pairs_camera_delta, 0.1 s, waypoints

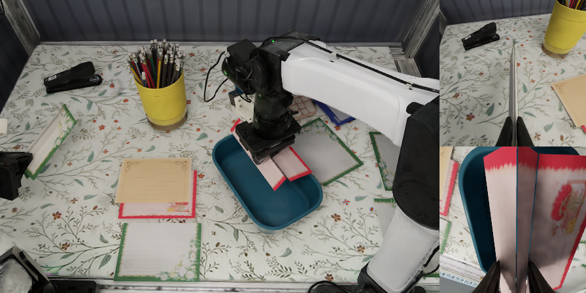R 87 17 680, 2 58 82, 87 -41 27, 29. L -383 22 678, 25 -39 89, 96 21 -18, 4. Camera 704, -2 -58 -82

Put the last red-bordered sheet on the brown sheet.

R: position x=+5 y=+0 z=-13 rotation rx=-0.4 ry=+0.3 rz=-0.3 grip=-29 | L: position x=+0 y=+0 z=+1 rotation rx=-0.2 ry=+0.3 rz=+0.3 grip=-4
